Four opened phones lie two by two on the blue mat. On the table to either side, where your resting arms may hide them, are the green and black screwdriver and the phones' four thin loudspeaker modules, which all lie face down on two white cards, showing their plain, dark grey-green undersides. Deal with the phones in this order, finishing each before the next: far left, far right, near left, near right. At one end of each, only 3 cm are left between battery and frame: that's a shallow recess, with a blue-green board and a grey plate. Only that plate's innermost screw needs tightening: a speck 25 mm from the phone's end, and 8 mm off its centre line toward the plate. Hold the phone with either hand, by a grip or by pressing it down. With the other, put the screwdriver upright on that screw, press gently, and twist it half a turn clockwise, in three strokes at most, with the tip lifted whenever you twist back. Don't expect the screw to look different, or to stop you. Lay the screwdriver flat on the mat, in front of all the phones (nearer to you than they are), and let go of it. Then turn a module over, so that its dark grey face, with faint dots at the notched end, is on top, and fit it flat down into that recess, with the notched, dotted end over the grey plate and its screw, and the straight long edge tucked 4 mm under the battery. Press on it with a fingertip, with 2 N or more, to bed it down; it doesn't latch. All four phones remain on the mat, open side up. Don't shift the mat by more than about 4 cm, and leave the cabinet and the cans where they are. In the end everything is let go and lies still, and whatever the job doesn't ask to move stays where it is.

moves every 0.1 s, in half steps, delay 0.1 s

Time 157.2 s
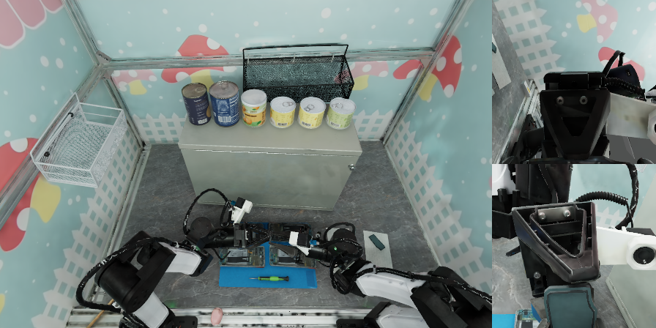C551 R512677326403501526525475594026 L512676327600492500492405470065

L499500498500500500492
L499500498500500500492
L500500500500500500492
L499500498500500500492
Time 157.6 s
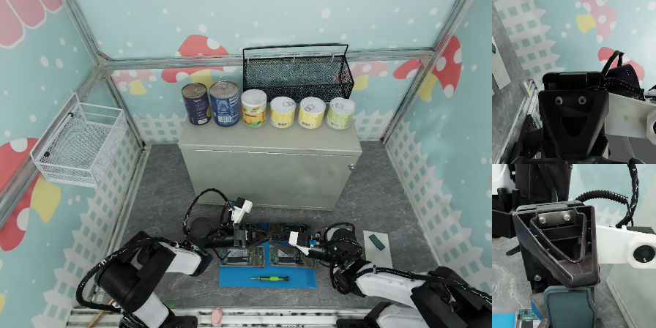C551 R512677326403501526525475594026 L512676326600492500492405470057

L500500500500500500495
L500502500500500500495
L500502500500500500506
hold
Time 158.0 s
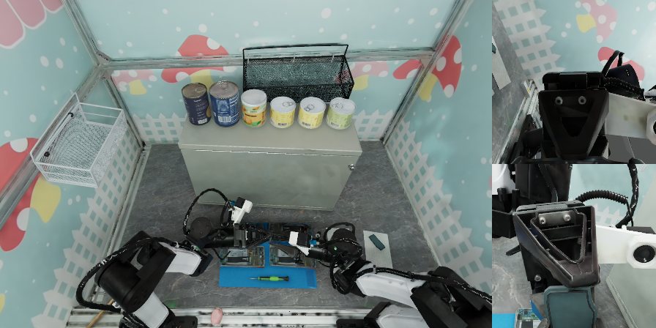C551 R512677326403501526525475594026 L512676326600492500492405470057

hold
hold
R500500500501500502522
R500500500501500502522
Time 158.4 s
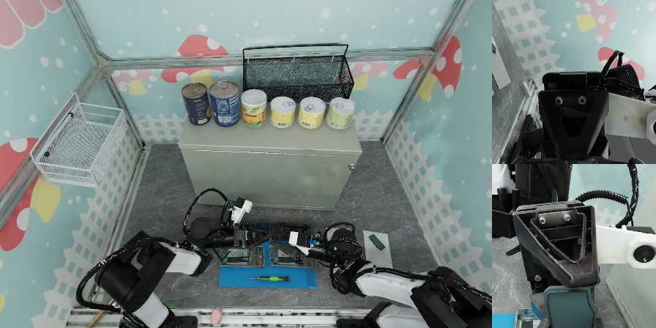C551 R512677326403501526525475594030 L512676326600492500492405470057

R500500500500500500514
R500504500
R500506500
R500506500
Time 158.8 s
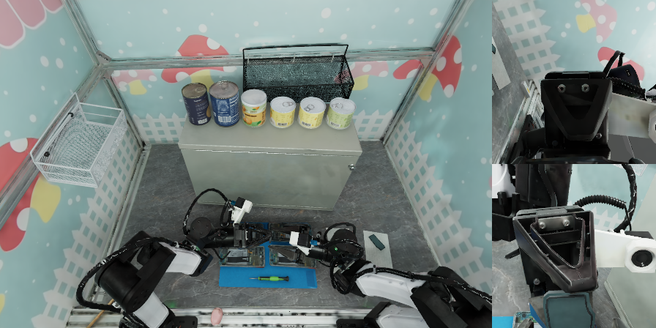C551 R512676326403500526525474593047 L512676326600492500492405470057

R528508494 L470504500
R556508486 L442506501
R561514486490508494495 L464514505510506511500
R547526482481512485495 L506512503523518517500
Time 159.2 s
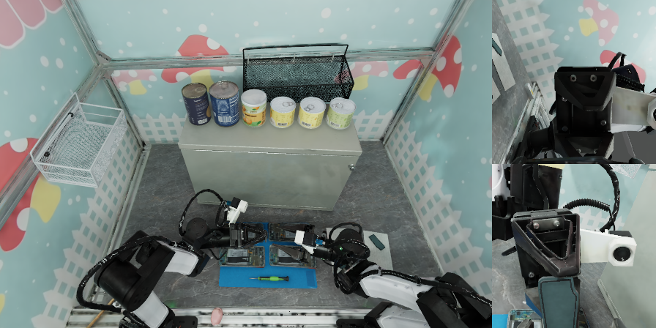C551 R517674327404498529528472592047 L507678329600493503494405470057

R531538486472514481494 L543512500534528525500
R531554495463520477500 L553518506536528530500
R531566504458524472500 L550534505534526534500
R533566507457526471500 L547542503533526537500
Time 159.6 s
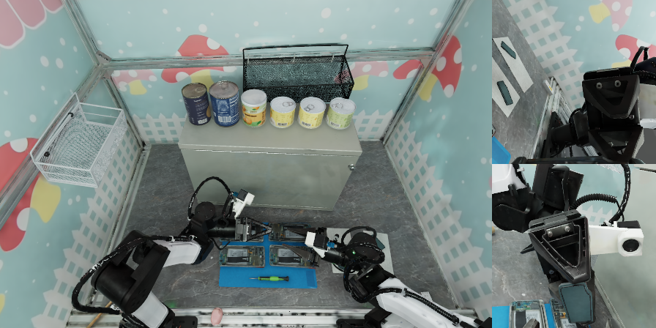C551 R522672325406503535533476591041 L513678332600503494500412453057

R533558507460528471500 L546546501531526538500
R533550507462528475500 L544554502530524539500
R533550503464528474500 L542562503527522542500
R533550503462526475500 L539564504527520542500
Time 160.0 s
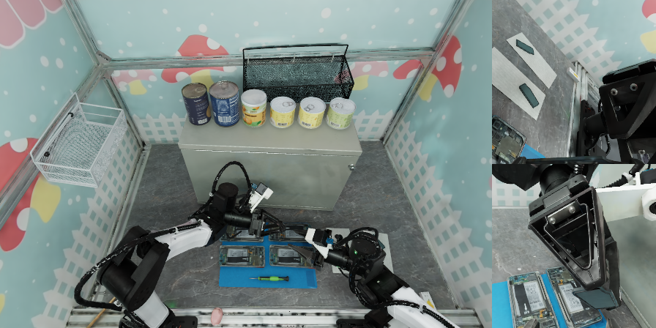C551 R527676326413518546544485589041 L523680335597520486506424435057

R534544500463526477500 L537556505529520541500
R537540501465528476500 L537554505530520540500
R536538499465528478500 L535552506530520540500
R538536498465528478500 L534550505530522540500
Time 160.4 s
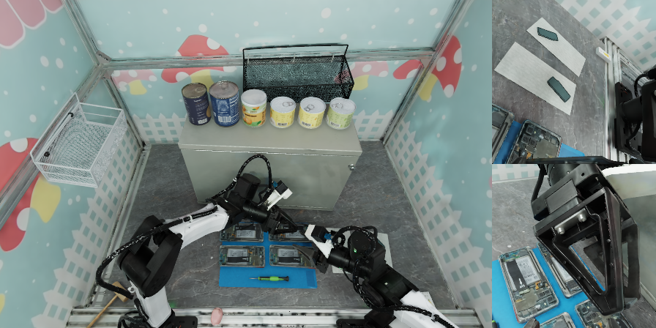C551 R531680327422533553553491584041 L532686339590539483511440421057

R540536499466530479500 L532546506530520540500
R539534497468530478500 L531544506530520540500
R539532497468530478500 L531544506531520542500
R539530497468528478500 L529542507531520542500
